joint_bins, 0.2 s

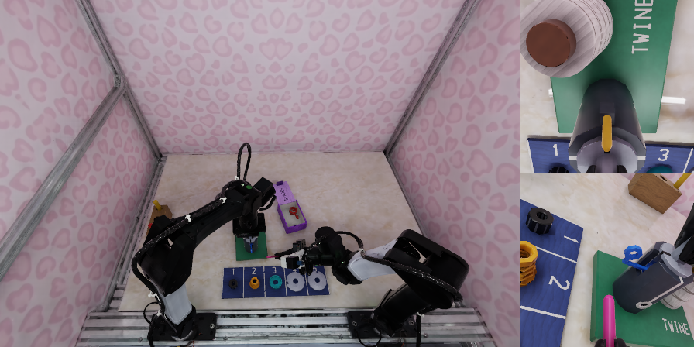R joints 42 92 19 48 -35 -49, 190 2 82, 15 92 -36, 86 6 51, 6. L joints -39 101 80 -68 0 -43, 252 99 115, 1 0 -100, 8 -100 0, 12. Camera -115 61 884, 64 0 -77, -1 -100 -1

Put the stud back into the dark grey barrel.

119 145 137 134 117 121 0 127 128 128 128 127 183 0
